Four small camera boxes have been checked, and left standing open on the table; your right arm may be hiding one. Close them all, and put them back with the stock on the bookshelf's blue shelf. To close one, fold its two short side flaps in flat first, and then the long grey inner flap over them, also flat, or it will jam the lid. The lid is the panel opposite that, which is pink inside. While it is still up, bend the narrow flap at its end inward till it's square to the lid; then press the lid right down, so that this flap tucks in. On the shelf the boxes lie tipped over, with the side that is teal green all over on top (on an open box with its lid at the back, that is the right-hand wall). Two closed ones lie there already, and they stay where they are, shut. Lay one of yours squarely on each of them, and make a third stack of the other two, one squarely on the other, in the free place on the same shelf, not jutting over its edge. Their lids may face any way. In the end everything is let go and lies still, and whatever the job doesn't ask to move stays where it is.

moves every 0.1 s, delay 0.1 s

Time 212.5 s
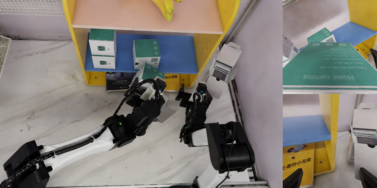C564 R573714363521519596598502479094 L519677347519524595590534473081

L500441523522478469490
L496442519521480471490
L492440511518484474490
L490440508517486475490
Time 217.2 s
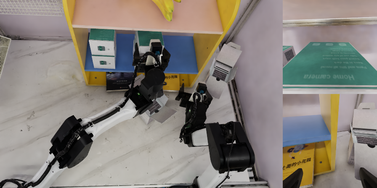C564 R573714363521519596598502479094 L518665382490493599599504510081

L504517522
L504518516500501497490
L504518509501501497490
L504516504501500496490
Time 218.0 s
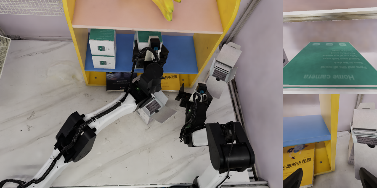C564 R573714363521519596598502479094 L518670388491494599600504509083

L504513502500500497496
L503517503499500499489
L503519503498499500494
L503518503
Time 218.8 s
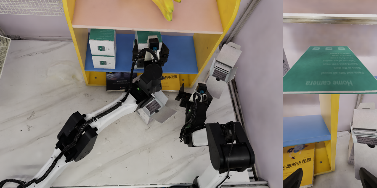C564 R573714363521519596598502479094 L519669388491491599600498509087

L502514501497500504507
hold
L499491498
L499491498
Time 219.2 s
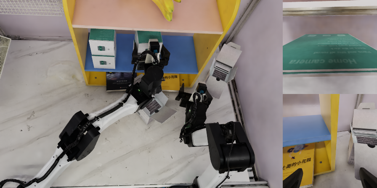C564 R573714363521519596598502479094 L519675389491494599600501509093

L498491498
L498491498
R498496498497501501495 L499491493
R496492496494501502495 L499490487
R494487495492502503493 L499489482
R492484495492503504495 L499487479
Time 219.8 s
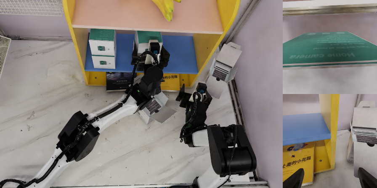C564 R573712361521523595598502478088 L519676387493495600600504507094

R492489495489504504493 L500485476502499497500
R494494493487504504495 L499481476503498496500
R495496492486504504492 L497477468504498495500
R495496491486505505494 L496472461504498494500
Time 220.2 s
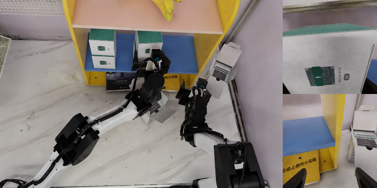C564 R570706361521530593597504476079 L520680381493498600599508507094

R492496490485505505492 L485469460504499495500
R491495489485505505494 L473465464504499495500
R490495488485505504491 L459467472503498496500
R491496487485505504494 L452469478502498497500
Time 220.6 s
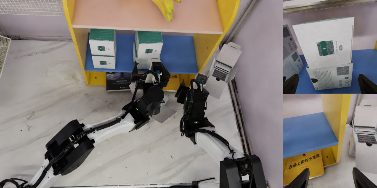C564 R566702359522542588596506473068 L517679367496501600599513503094

R494499488488505503500 L462472487503498496500
R494499487488505503493 L463476488502499497500
R492497487489505503493 L463480487501500498500
R491493489490504503500 L464484485500501499500
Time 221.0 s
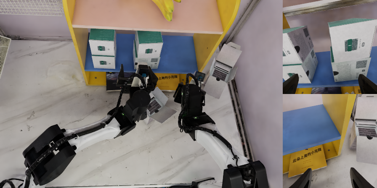C564 R563702357523553582595505470060 L504678362495504600599517504094

R490491489491505503493 L462481485500501498500
R491492488491505503493 L462482484500501498500
R490493488490505503500 L459487483498501499500
R494495490492504502500 L471487489
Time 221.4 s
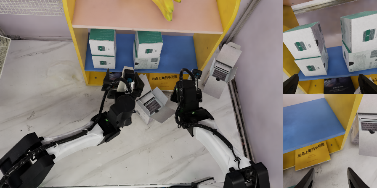C564 R559700355522560577595506468053 L492677356496508600598521502094

R494497489492505502492 L472488489499501497500
R492500488490505502492 L469491487497502498500
R487499488489505502500 L461495482496502499500
R491499491491504501500 L470490488498501497500
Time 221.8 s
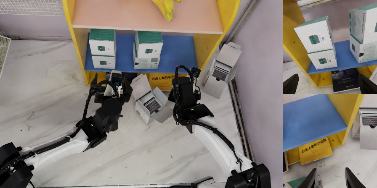C564 R555697353521566572594507466046 L481678351498513599597524499094

R491502489489505501492 L472489488498501496500
R489503486487505501492 L470494487496502497500
R486501487487505502495 L466498485495501498500
R482500484485506503491 L462495483495501497500
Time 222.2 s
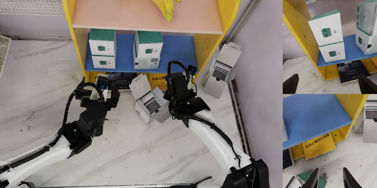C564 R550696352520572566593507463038 L471677346499519598597524496094

R479502481483507503491 L463495483494502496500
R484504482485505502495 L473498487495501497500
R485506480485505502490 L473499487495501497500
R487506478484505502490 L472502486494502497500
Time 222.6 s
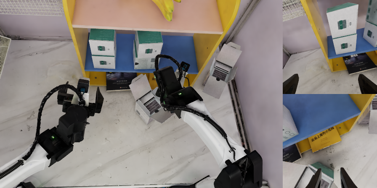C564 R543695349520580557591506459025 L461676341501524597597522493094

R481503481483505503495 L463503482493502497500
R485503483487504502500 L472497487496501496500
R486504481486504502490 L475497486495502495500
R484505478484505502490 L473502485494502495500
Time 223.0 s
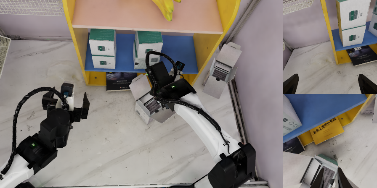C564 R538695346518586548589505456016 L450677336502530595598520491094

R478503479482505503494 L465504482493502494500
R484503481485504502500 L475500486495502495500
R484504477483504502489 L478499486495503494500
R481504474481505502489 L477502485494504494500
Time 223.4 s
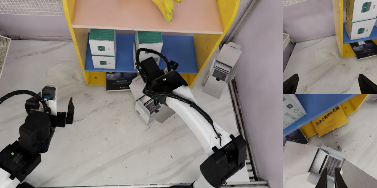C564 R531694345516591539588505453006 L440678331502536593598516491094

R479502477482504503500 L475500486495503494500
R488504479485503501500 L474499484496503494500
R500505481489502499500 L478501484495505494500
R505504484492502497500 L485501488496505496500
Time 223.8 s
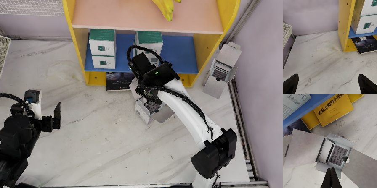C564 R524693342512595529587505450000 L429680326504542591599509492094

R504503488494501497500 L489499489497506496500
R504503490495501497500 L493497491498507497500
R503503492495501497500 L488493491499505497500
R502502493496500498500 L493491494501505498500
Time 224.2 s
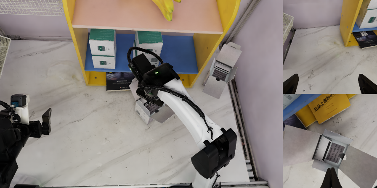C564 R525694340513596525586501449000 L422682321506548588600503491094

R501502496 L497487496503506499500
R500501497 L498484497504506499500
L496482498504504499500
L496481499505504500500
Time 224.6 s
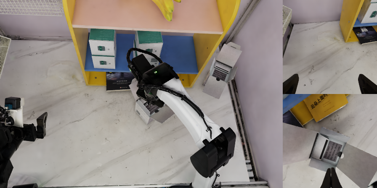C564 R525694339514596522586499449000 L419685319509551585599499489094

L496479499506504500500
L495478500506503501500
L495478500506503501500
L498477502507503501500
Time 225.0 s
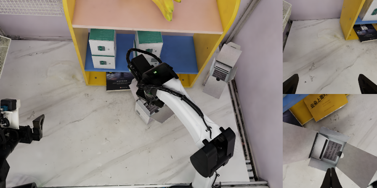C564 R525694339514596522586499449000 L417685317511553584599497488094

L500478503507503502500
L501478504507502502500
L500478505507502502500
L500478505507501502500
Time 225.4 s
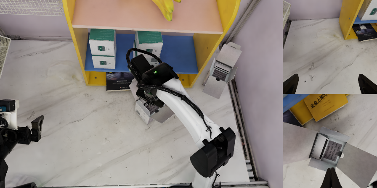C564 R525694339514596522586499449000 L417685317513553584599496487094

L499478505507501503500
L499481505507501502500
L499488504505501502500
L499493503503500501500
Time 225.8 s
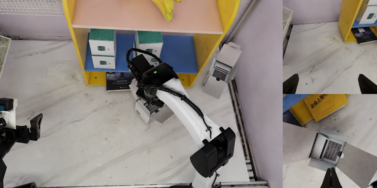C564 R525694339514596522586499449000 L417681318513549586599498486094

L499495502
L499496501
L499498501
hold
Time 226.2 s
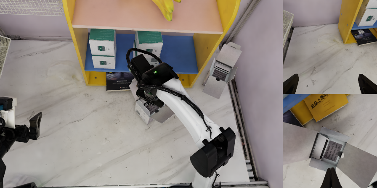C564 R525694339514596522586499449000 L417680318513548587599499486094

hold
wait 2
R511504510
R521508520499501501500
R528511526
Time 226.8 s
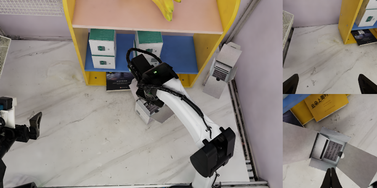C564 R527695340514597522586499449000 L417680318513548587599499486094

R533515529498501500500
R530516529498499501500
R525515526498497501500
R521523522499497501500
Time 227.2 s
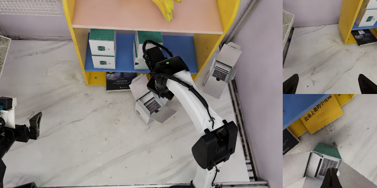C564 R536699348514597519584498446000 L417680318513548587599500486094

R517529518500497501500
R511526511500497501500
R507524505
R503519504
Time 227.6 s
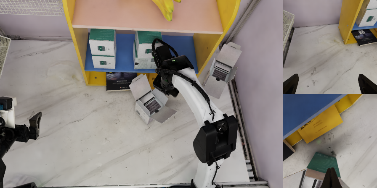C564 R541707354513597519585499447000 L417680318512548587599500486094

R494510495
R486503487
R480501480500500499500
R475501475502500498500
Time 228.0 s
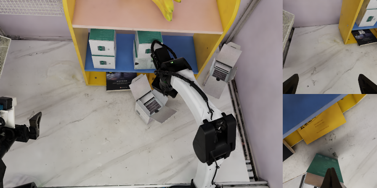C564 R538709353512597519586500449000 L417680318512548587599500486094

R477504473504502496500
R482503476507503496500
R487506483510504496500
R491512488511504496500
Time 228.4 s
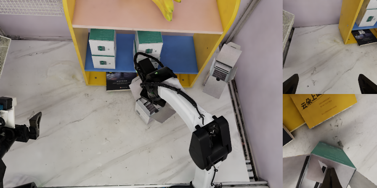C564 R529713345515597520587497451000 L417680318512548587599500486094

R491490490514506494500
R486473486514507493500
R482462482514506493500
R486453483516507491500
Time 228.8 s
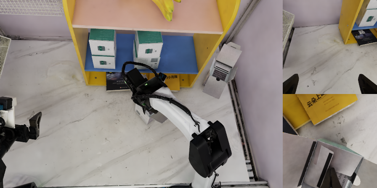C564 R523712341521593531586498449000 L417680318512548587599500486094

R488459481518508490500
R487468477519508488500
R495479480515507489500
R499487486514506490500
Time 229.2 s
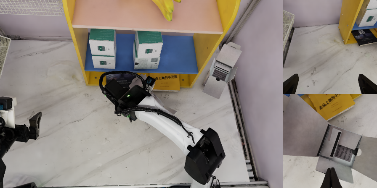C564 R512702333528585545586500448000 L417680318512548587599500486094

R503494492513506490500
R506508497515506488500
R507522498516504487500
R519518506514503488500
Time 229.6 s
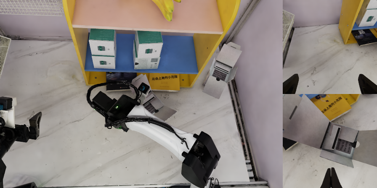C564 R510704330535577553584500445000 L417680318512548587599500486094

R527506516513503490500
R530496524512502493500
R533494527511502494500
R530500521509501495500
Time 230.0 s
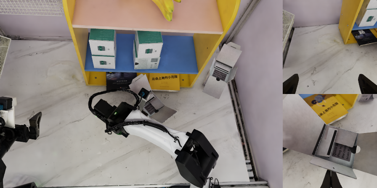C564 R516710334542570557582497443000 L417680318512548587599500486094

R522503516508500497500
R514510510507499498500
R510515507506499498500
R503504497506502497500
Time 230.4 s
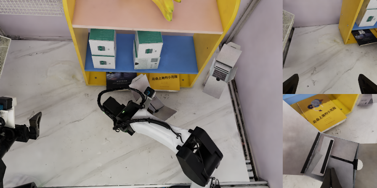C564 R520713338543566562583499444000 L417680318512548587599500486094

R496498487504506497500
R493492479504508496500
R490488473503509495500
R501486469504508493500
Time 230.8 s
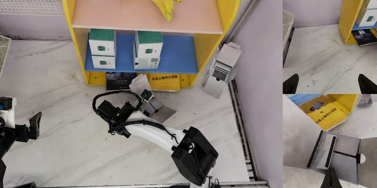C564 R515712334544565562580502441000 L417680318512548587599500486094

R512485469505507492500
R527489465506502491500
R534492463506497491500
R532491472505497493500
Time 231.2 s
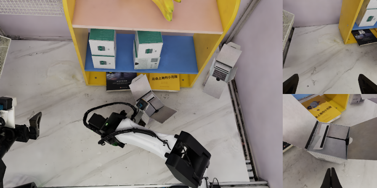C564 R517713323549561562579498439000 L417680318512548587599500486094

R528486476507495496500
R527487476509493497500
R527492476507493496500
R523491484507495497500
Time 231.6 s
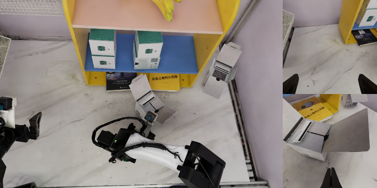C564 R525712314546558567583497445000 L417680318512548587599500486094

R520490494507496499500
R529491507506498498500
R536489517505498498500
R531489520505498497500
